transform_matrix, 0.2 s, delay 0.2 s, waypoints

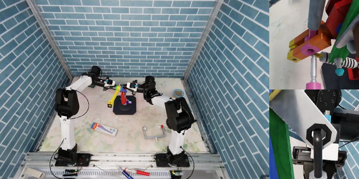R 395 6 258, 17 99 -1, 81 -13 57, 10. L 466 73 172, 6 -89 -45, -87 17 -47, 12. Camera -151 -63 861, 65 -1 -76, 0 -100 1
right matrix: -0.563 0.810 0.167 0.395 0.100 -0.134 0.986 0.006 0.821 0.571 -0.005 0.258; gripper: 0.010
left matrix: -0.494 -0.867 0.062 0.466 -0.416 0.173 -0.893 0.073 0.764 -0.467 -0.446 0.172; gripper: 0.012

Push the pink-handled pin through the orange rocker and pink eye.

right matrix: -0.558 0.812 0.170 0.396 0.103 -0.135 0.985 0.006 0.824 0.567 -0.008 0.257; gripper: 0.000
left matrix: -0.501 -0.863 0.065 0.466 -0.417 0.175 -0.892 0.072 0.758 -0.474 -0.448 0.177; gripper: 0.000
